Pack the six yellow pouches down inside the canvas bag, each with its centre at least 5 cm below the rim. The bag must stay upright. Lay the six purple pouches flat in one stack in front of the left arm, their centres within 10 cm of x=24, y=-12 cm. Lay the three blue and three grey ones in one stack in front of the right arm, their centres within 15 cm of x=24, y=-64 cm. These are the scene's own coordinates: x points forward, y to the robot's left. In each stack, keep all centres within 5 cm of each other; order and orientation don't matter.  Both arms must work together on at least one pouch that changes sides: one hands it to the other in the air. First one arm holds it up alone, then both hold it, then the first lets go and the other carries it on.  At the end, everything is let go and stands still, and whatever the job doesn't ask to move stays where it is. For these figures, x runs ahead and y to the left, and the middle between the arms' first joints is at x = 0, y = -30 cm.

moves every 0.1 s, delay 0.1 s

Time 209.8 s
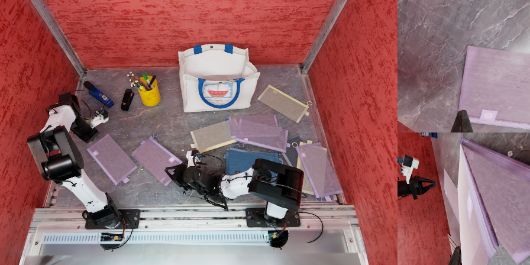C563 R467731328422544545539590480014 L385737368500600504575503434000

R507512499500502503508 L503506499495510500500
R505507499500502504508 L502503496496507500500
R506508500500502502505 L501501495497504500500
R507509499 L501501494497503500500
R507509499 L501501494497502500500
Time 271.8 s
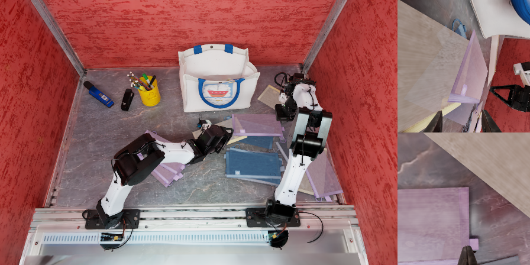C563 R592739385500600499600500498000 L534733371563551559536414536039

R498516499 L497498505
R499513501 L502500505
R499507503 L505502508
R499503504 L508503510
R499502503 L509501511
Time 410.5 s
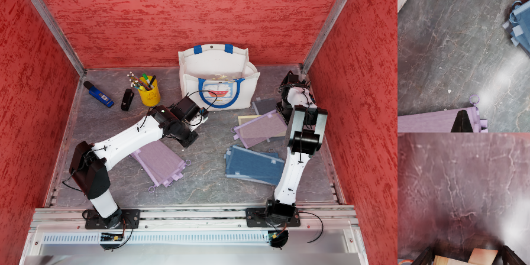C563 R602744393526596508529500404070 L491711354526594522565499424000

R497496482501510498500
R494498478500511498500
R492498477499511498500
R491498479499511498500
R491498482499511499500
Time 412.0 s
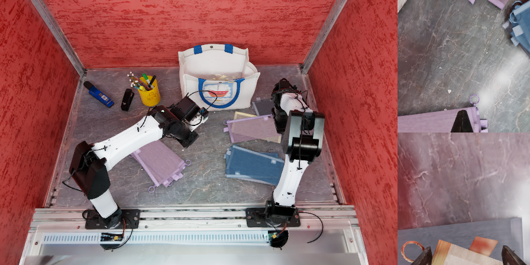C563 R593743383527596504509502400070 L491711354526594522565499424000

R500500492497502499500
R501500492497501499500
R501500492497501499500
R501500492497501499500
R501500493
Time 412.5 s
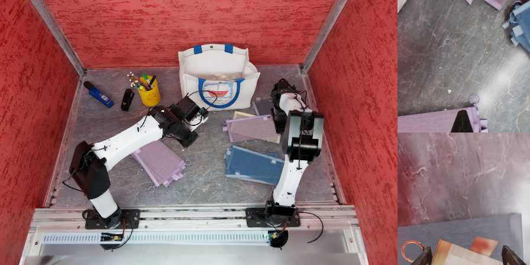C563 R592743383527596504508501400070 L491711354526594522565499424000

R501500494
R501500496
R501500498
R500500498
hold
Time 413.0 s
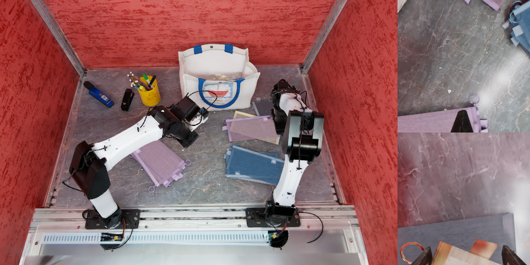C563 R593743381528596501508499400070 L491711354526594522565499424000

hold
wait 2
R499497500
R499495499
R496496499500501500500
R494498499500502500500
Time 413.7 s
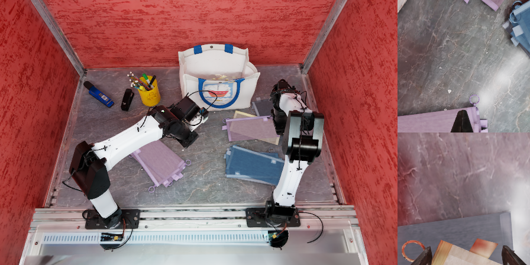C563 R592742381528596502508499400070 L491711354526594522565499424000

R489500499500503500500
R487500499500504500500
R486500499500504500500
R487500499500503500500
R491500499
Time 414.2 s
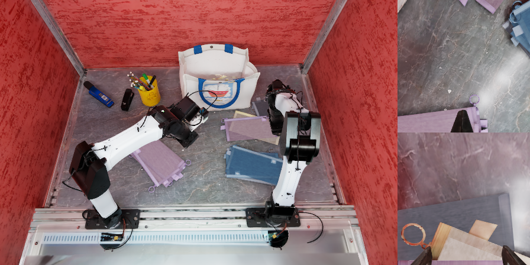C563 R587742381528596501505499400070 L491711354526594522565499424000

R492500500
R493500500
R492500500
R493500500
R494500501
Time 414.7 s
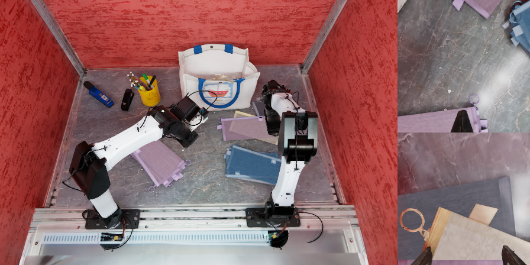C563 R583742381528596501505499400070 L491711354526594522565499424000

R494500502
R496500502
R498500502
R500500503
R501500503
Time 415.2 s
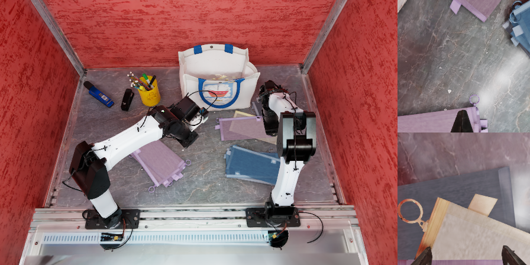C563 R582742380528596500504499400070 L491711354526594522565499424000

R501500503
R501500503
R501500503
R501500503
R501501502
R501502500
R501503499
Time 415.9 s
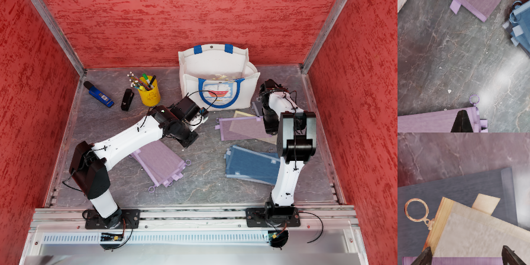C563 R582741381528596501504500400070 L491711354526594522565499424000

R501504499
R500504499
R505499499 L512497506
R511494500 L524493512500499500500
R512483500 L535499518501498500500
R512473500 L537508520500496500500
R510467498 L534517516499496501500
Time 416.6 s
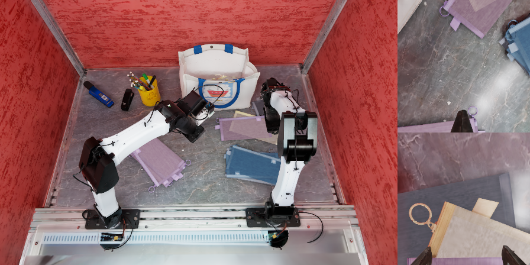C563 R584738382528596501502500400070 L500710360528593523566499425000

R505473497501495502500 L532521518499495502500
R503480496502492504500 L531523519500495501500
R501485496504491505500 L531523518500495501500
R499488497506488508500 L530526518500495500500
R497491499507485510500 L531528518501495500500
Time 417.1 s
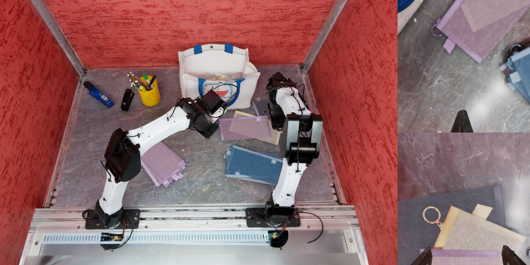C563 R586733381525597503509501400070 L513721368525594523570499428000

R497491503509484511500 L529529517501496500500
R496490506510483512495 L528532517501496500500
R495490507511483512495 L526533515501496499500
R494490507511484511500 L523531513502496499500
R494490507510486509500 L518525510502496499500
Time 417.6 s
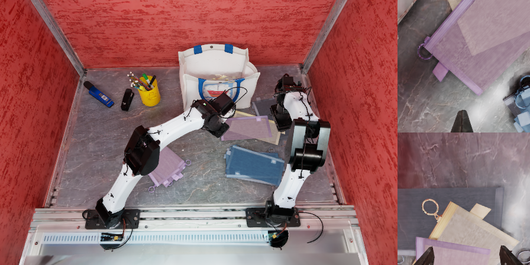C563 R587732380513599511522508403065 L521732373523595523572499431000

R493489507511483511500 L514513507502497499500
R494488508513480513500 L510504506502498498500
R495487507515477515493 L507500505502499498500
R495486508516476516493 L506501503
R493488509517474516492 L505501502
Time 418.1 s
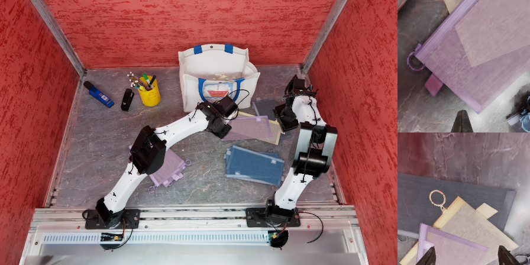C563 R587730380496598520536520409059 L524735374524594523573498432000

R491490510518473517500 L504502502
R490493509518473517494 L504502502
R490494509518473517500 L503502501
R489497508518473517495 L502502500
R488501507517473517500 L501502500
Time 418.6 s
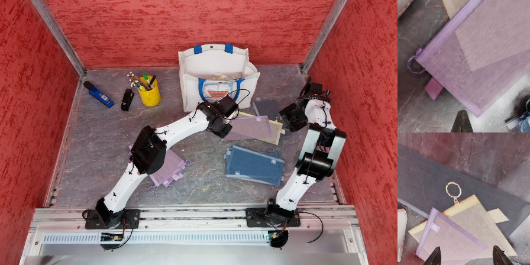C563 R588729381473592530551540424050 L525736374524594525574498432000

R488503507517473518494
R488500507517473518500
R489496507518473518494
R489493507519474518500
R489493505519474519500
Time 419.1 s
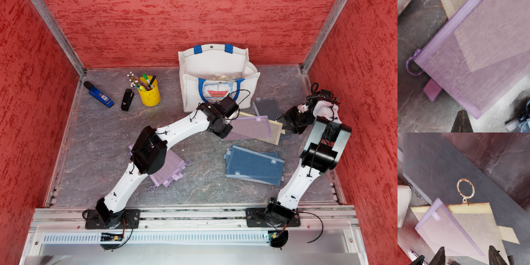C563 R588733382449581530560558445041 L525736374524594525574499432000

R488494502518475520500
R488494500518476520500
R487493499517476520500
R487491498517477521500
R488491498517478521500
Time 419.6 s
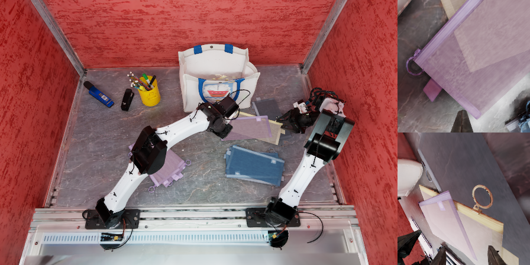C563 R587736383426564521560576475041 L525736374524594525574499432000

R488489496513485518500
R489487495510492514500
R490484496507497510500
R493485501506500508500
R495487503505501507500
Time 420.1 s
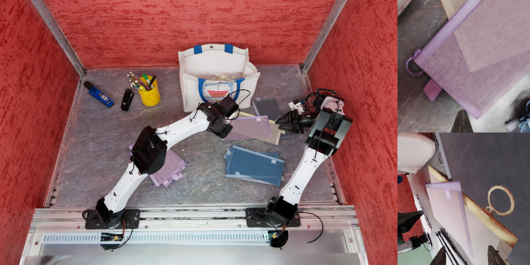C563 R585736381419557515555582486041 L525736375524594525574499432000

R496487504505502507500
R497490504504502506500
R498493503503502504500
R499496502502501503500
R499498501
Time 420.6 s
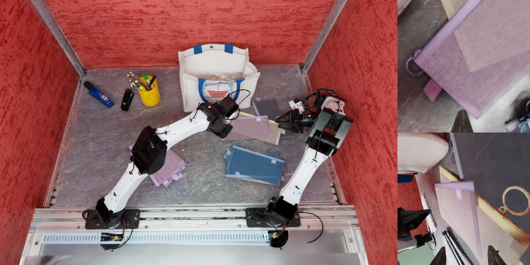C563 R585733382416552518550586489041 L525736375524594525574499432000

hold
hold
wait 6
R497502502 L500509506
R493502503 L500516511500499501500
R492502503 L501519513
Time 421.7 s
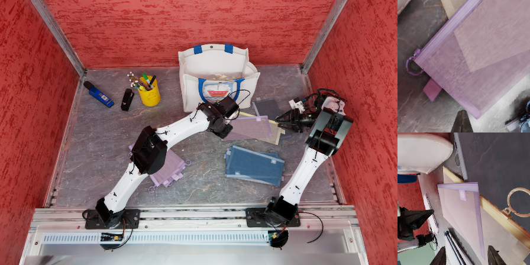C563 R584732382416551519549586489041 L525737375524594524574499432000

R489504504 L501517510
R486505504 L499511507
R484505504 L500503506
R484503505 L501500505
R489500505 L500501504
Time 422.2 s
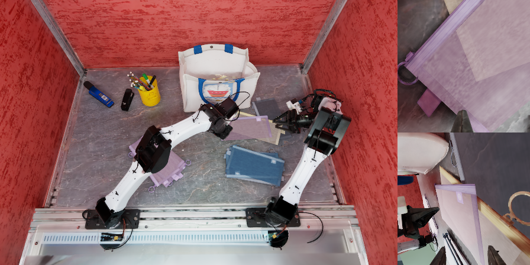C563 R581735382416551517549586487041 L525742376523595524574499433000

R493497504 L500501504
R495494504 L499504504
R496494503 L499507503
R495493502 L498510502
R495493502 L497512501
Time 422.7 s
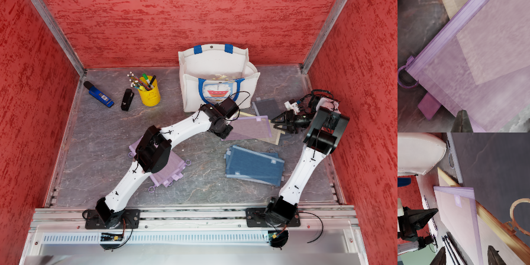C563 R581736383416551518549586487041 L526743377523594524574499433000

R496493503 L497512500
R497493503 L497509500
R499495502 L495510499
L494509498
L493509497
